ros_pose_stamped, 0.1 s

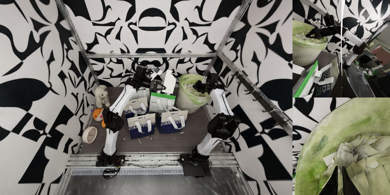R 498 -365 273, 73 13 -67, -32 -81 -50, 11. L 355 -68 404, -28 -95 -11, -80 17 58, 0. Camera -118 61 893, 63 -2 -78, -1 -100 1
right_pose: {position: {x: 0.4983, y: -0.3652, z: 0.2735}, orientation: {x: -0.878, y: 0.255, z: -0.363, w: 0.179}}
right_gripper: {position: 0.0108}
left_pose: {position: {x: 0.3548, y: -0.0682, z: 0.4042}, orientation: {x: 0.607, y: -0.431, z: 0.218, w: 0.632}}
left_gripper: {position: 0.0003}

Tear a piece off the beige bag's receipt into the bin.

right_pose: {position: {x: 0.4984, y: -0.3651, z: 0.2726}, orientation: {x: -0.878, y: 0.259, z: -0.360, w: 0.177}}
right_gripper: {position: 0.0320}
left_gripper: {position: 0.0000}
